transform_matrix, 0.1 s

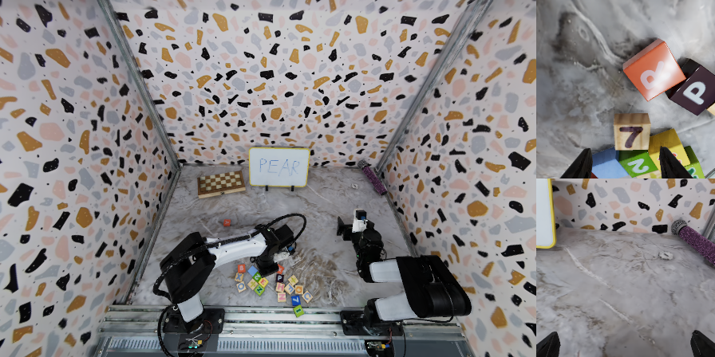R 357 -296 99, 97 -2 -25, 0 -100 8, 94. L 170 64 43, -1 0 -100, -91 -41 1, 48. Camera -106 64 883, 66 -1 -75, 1 -100 2
right matrix: 0.255 -0.003 0.967 0.357 0.078 -0.997 -0.023 -0.296 0.964 0.081 -0.253 0.099; gripper: 0.094
left matrix: 0.413 -0.911 -0.012 0.170 -0.911 -0.413 0.003 0.064 -0.008 0.009 -1.000 0.043; gripper: 0.048

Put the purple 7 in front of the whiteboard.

right matrix: 0.254 -0.003 0.967 0.357 0.078 -0.997 -0.023 -0.296 0.964 0.081 -0.253 0.099
left matrix: 0.401 -0.916 -0.010 0.167 -0.916 -0.401 0.003 0.060 -0.007 0.008 -1.000 0.035
